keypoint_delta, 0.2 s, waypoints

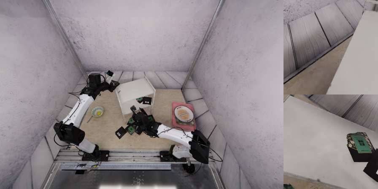R -38 666 408, -33 36 87, 81 -37 46, 50. L -201 521 581, 64 35 68, 73 0 -69, 12. Camera 893, 0 75 66, 100 0 0

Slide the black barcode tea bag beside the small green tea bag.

R518495502520515505479465504 L500520500493517494500520487
